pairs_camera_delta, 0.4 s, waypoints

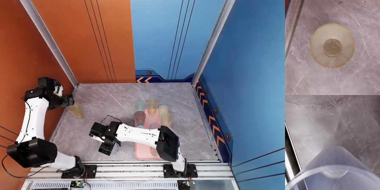R -203 293 744, -29 54 79, 27 -74 62, 93. L -488 56 779, -13 24 96, 96 -22 18, 93. Camera 880, -1 -64 -77

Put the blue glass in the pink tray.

R: position x=-1 y=-2 z=+0 rotation rx=+0.3 ry=+0.1 rz=+0.4 grip=+1 | L: position x=+0 y=+0 z=+0 rotation rx=+0.1 ry=+0.0 rz=+0.0 grip=+1
